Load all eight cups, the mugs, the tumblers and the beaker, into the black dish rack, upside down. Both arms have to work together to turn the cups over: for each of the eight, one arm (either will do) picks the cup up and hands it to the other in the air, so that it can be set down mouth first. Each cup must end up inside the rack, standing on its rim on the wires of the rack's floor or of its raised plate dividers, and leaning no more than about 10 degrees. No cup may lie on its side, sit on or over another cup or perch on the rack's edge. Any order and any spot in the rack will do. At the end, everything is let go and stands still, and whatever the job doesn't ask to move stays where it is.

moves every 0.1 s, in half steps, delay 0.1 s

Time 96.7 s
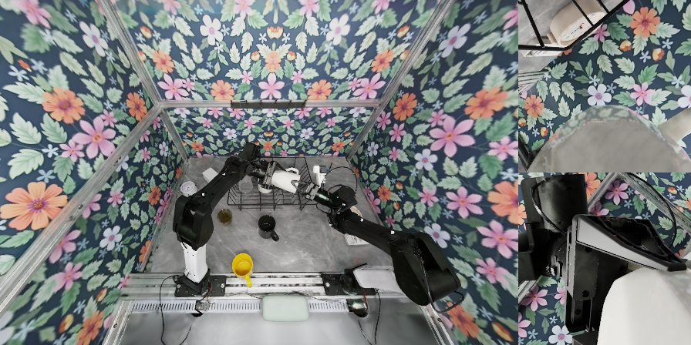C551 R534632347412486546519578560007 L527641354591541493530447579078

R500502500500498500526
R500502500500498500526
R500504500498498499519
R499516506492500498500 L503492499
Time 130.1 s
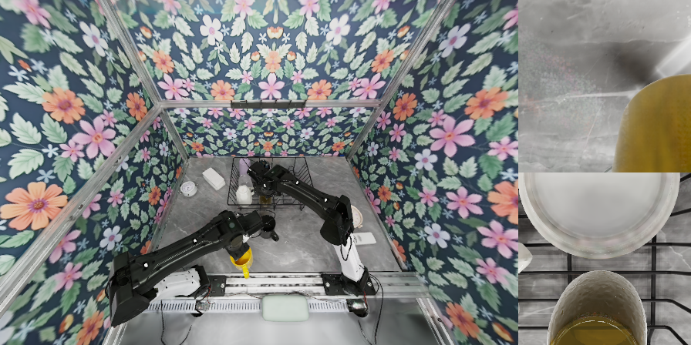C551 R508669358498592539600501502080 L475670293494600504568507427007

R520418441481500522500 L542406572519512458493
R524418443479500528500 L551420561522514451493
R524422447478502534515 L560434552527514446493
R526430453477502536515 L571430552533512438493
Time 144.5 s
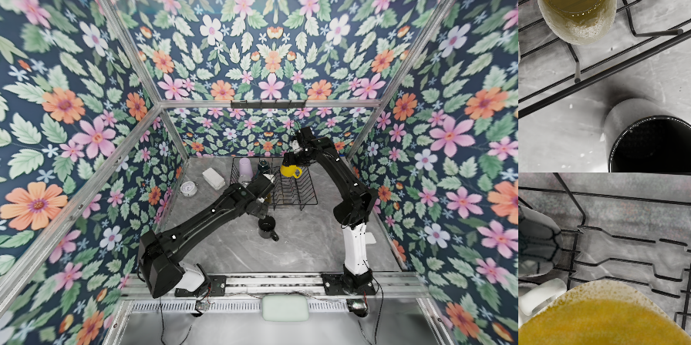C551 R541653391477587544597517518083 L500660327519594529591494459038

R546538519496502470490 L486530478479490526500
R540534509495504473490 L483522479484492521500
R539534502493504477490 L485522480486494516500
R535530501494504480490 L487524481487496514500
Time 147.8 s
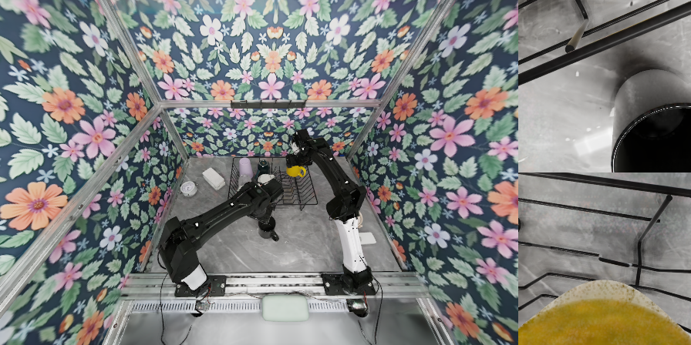C551 R548661397493590544598499517083 L499669324502598518593504463038

R498492499
R501492498
R501492498
R500492500 L502504501
R502494501 L501510498
R505494502 L502516496
R505496504 L502522496
R506496505 L499526493
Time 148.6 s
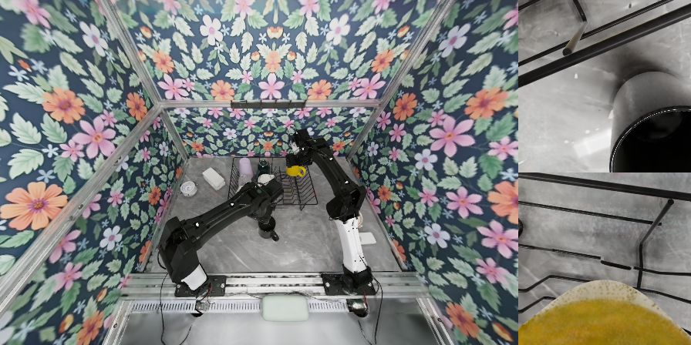C551 R548661397492589544598500518083 L500669324502598518593504463038

R508496506 L500524496
R508500506 L500524496
R509504504 L501522498
R507508503 L499524497
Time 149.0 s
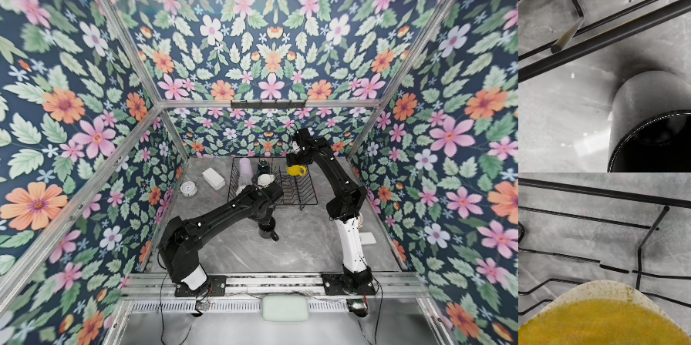C551 R549660398492589546598500518083 L500673323502598518593505463038

R505512502 L499524497
R505512502 L499526497
R505512502 L501524498
R507514503 L502524496
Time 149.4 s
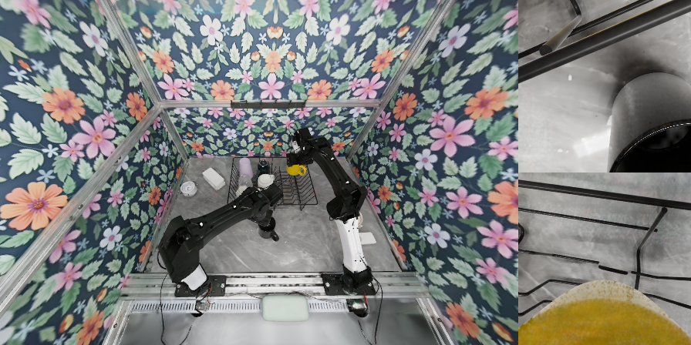C551 R549660398492589546598500518083 L500676323502598518593505463038

R507514503 L499520497
R505514502 L499520497
R504516502 L499522497
R502518501 L499526497
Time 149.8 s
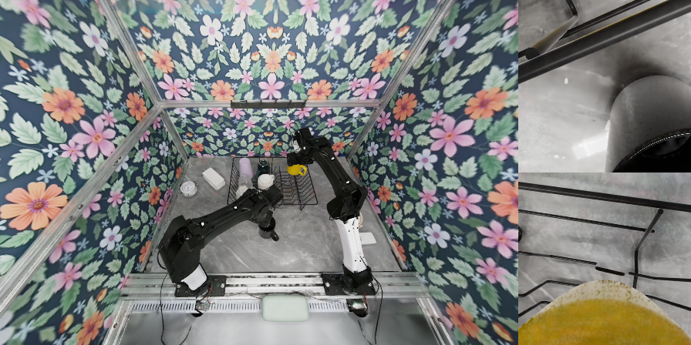C551 R549660399492589546598500517083 L500678323503598518593504463038

R502518501 L497528497
R502512501 L497530497
R502504501 L499526497
R502506501 L499522497
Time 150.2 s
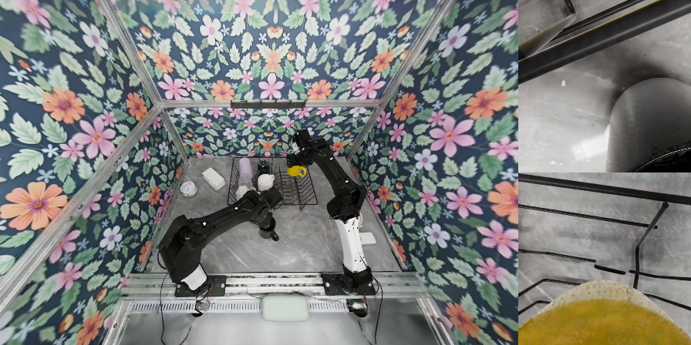C551 R549663399492590544598500518083 L500681323503598518593504463038

R502506501 L499518497
R503506499 L497518497
R502502501 L497518497
R501498503 L497518497
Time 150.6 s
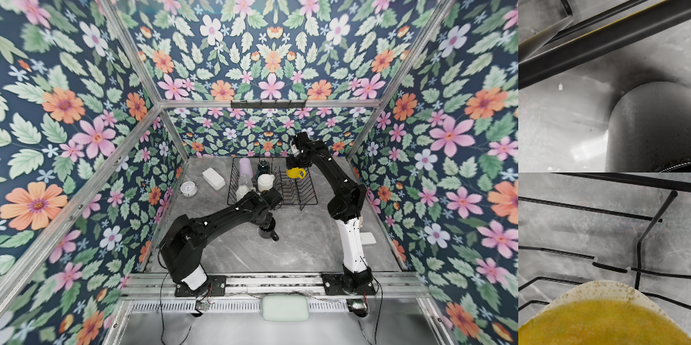C551 R549667398493590542598499518083 L500682323503598518593504463038

R500496504 L497518497
R500498504 L495518496
R501496503 L495516496
R501496503 L495516496
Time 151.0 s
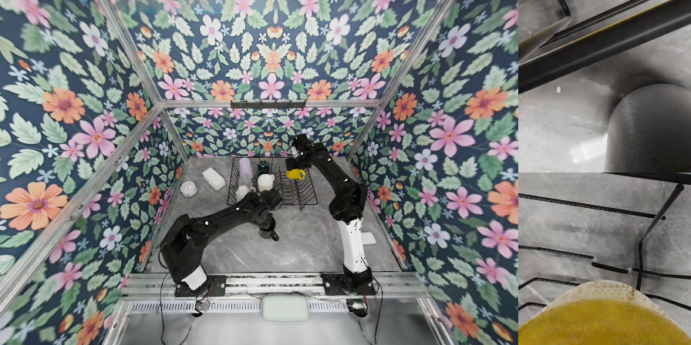C551 R549669398493590543598499518083 L500683323503598518593504463038

R502498501 L495514496
R503502499 L496514494
R502502501 L495514496
R501502503 L495514496
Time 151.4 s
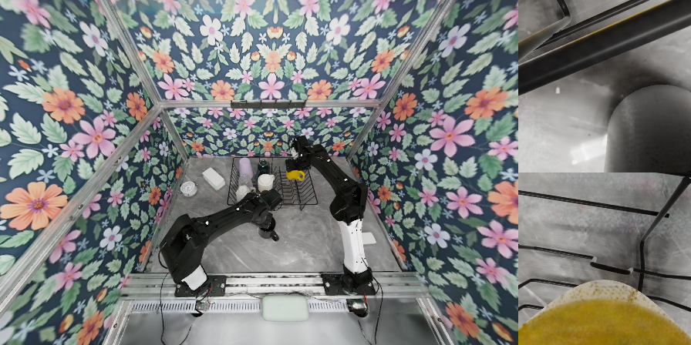C551 R549672398493590543598499518083 L500683323503598518593504463038

R501502503 L495512496
R502504501 L497506497
R502500501
R501498503
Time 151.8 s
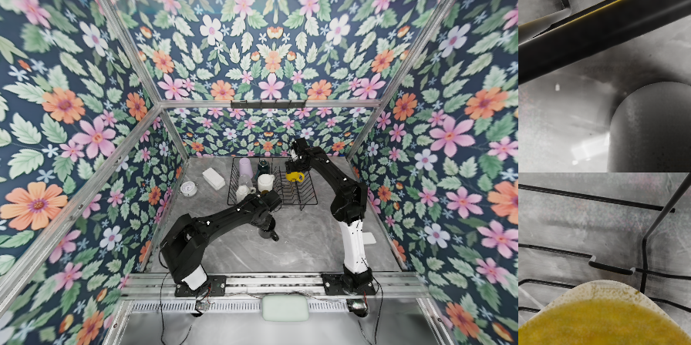C551 R549675398493590543598499518083 L500685322502598518593504463038

R501498503
R502500501
R502502501
R502502501
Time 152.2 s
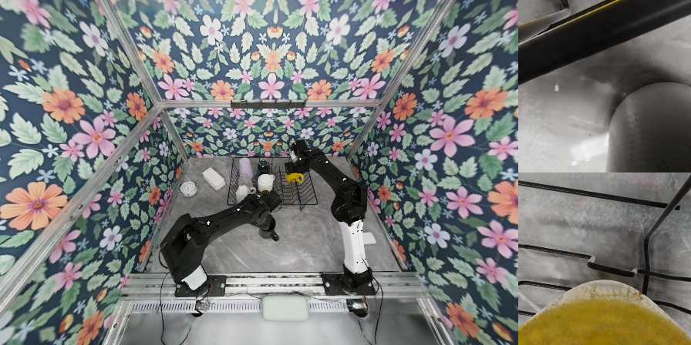C551 R549678398493590543598499518083 L500685322502598518593504463038

R501502503
R502502501
R501500503
hold
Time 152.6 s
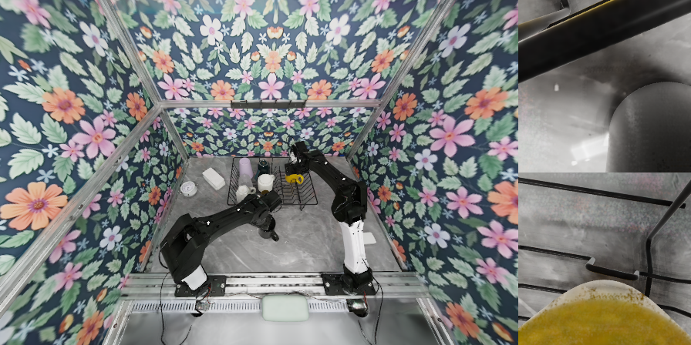C551 R549679398492589544598500518083 L500685322502598518593504463038

hold
hold
R503498497
R503498497
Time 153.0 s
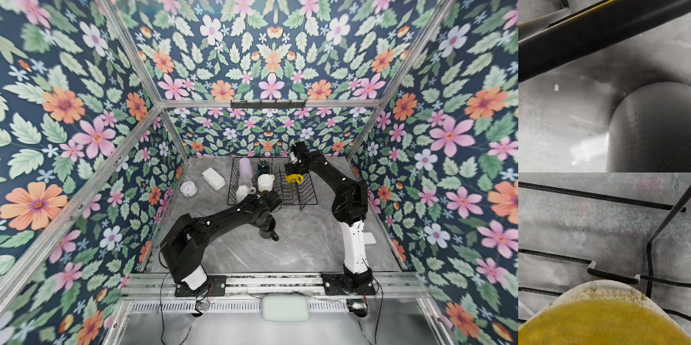C551 R549679399492589545598500518083 L500685322502598518593504463038

R503500497
R503498497
R502498496
hold
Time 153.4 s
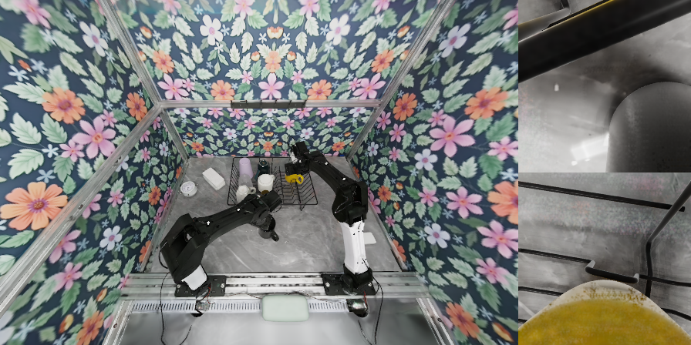C551 R549679399492589545598500518083 L500685322502598518593504463038

hold
R501500498498500499514 L500500500500500500462
R501500498498500499513 L500500500500500500462
R501500498498500499512 L500500500500500500485
R501506498 L498500499500500500493
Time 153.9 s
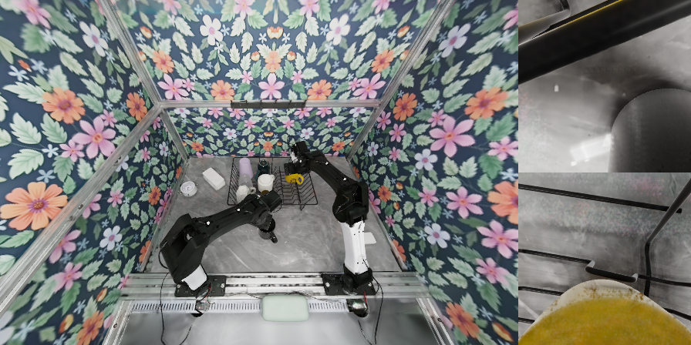C551 R549678399492588546598500518094 L500685323503598518593504464008

R501516498 L500500500500500500493
R502520496495500498500 L500500500500500500493
R504510486491500496500 L496480498497500503493
R506500477487500494500 L494460495493500506493
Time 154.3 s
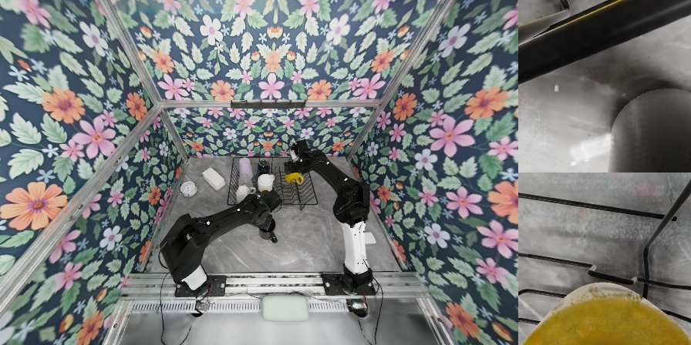C551 R549676399491588547598500518094 L500685322502598518593504464008

R508466468486500496500 L512418508495500502493
R508440459486500496500 L539382526499500493493
R505412452489500499500 L560372523502502472493
R501396441489502504500 L560384503501502459493
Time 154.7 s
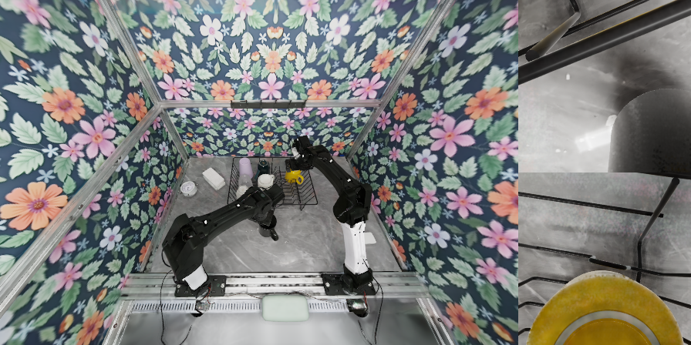C551 R550667397492589546598500518094 L502674324502598517593505464008

R493406433491502516500 L541420482495504458493
R488416426490504526500 L534430478497504454493
R480432423489504533500 L539428487503502451493
R480464443488502525500 L535442496506502459493
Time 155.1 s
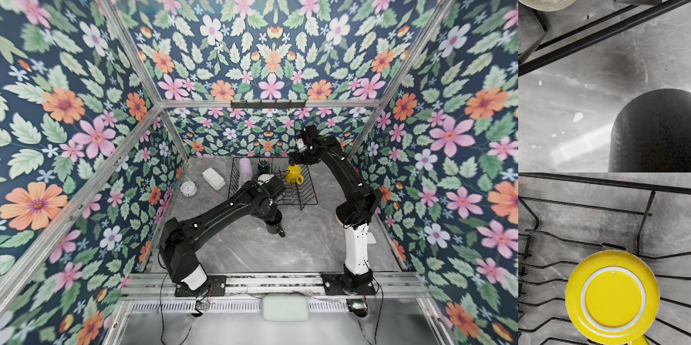C551 R550647389485587548598508517094 L506664322517597516592490463008

R475478440488502532500 L541446506506502454493
R471486434485504537500 L546446515509500447493
R474488442488504536500 L545446516509500447493
R469466444495504544500 L548436520511500441493
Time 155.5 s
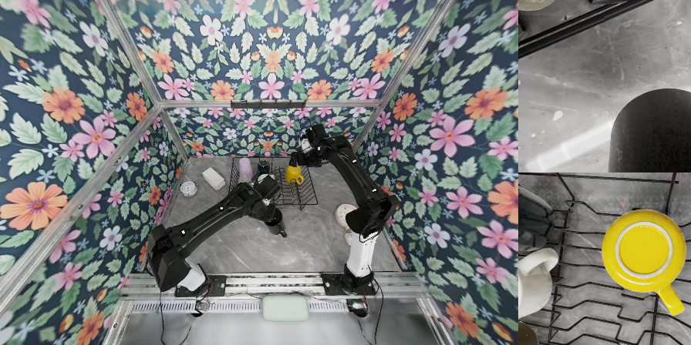C551 R548644380475587543597520515094 L507663321527595515591480463008

R468462441498506552500 L556428521515500434493
R471478454496504542500 L552434521513502442493
R467478452497504545500 L554428522515502439493
R464478448497502549500 L558420527518502431493
